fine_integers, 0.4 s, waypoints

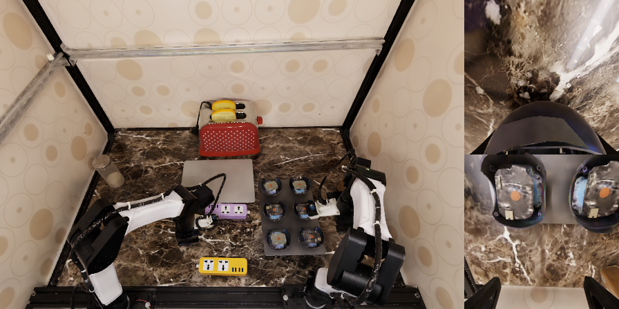R 203 -405 120, -1 0 -100, 100 -2 -1, 86. L 214 111 23, -4 17 -98, -97 -25 0, 71. Camera -110 -72 903, 61 0 -79, -4 -100 -3
20333,-40465,11965,-22437,-21937,74,8629,21400,11105,2338,-23886,18567,2124,7136

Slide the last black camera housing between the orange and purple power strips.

20320,-40458,11964,-22415,-21959,81,8680,20459,3332,2391,-24014,18548,2192,6586
